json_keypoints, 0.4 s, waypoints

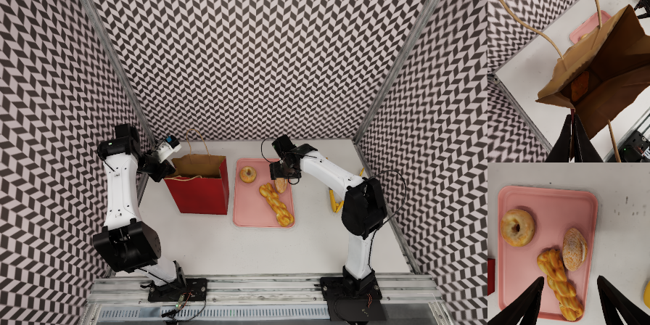R 411 -97 123, 36 5 -93, 7 -100 -3, 76. L 332 324 270, 42 -37 -83, -69 -72 -2, 2. Camera -131 62 879, 63 1 -78, -1 -100 -1
{"right": {"points": [367.5, -103.7, 235.0, 407.8, -49.4, 124.9, 414.2, -145.2, 121.9]}, "left": {"points": [282.5, 368.4, 369.8, 324.7, 315.9, 269.9, 340.1, 332.0, 270.5]}}

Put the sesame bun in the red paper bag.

{"right": {"points": [369.7, -105.0, 221.9, 407.1, -56.9, 108.1, 411.3, -152.1, 109.0]}, "left": {"points": [282.0, 368.8, 368.9, 323.6, 317.1, 268.4, 337.8, 332.0, 268.7]}}
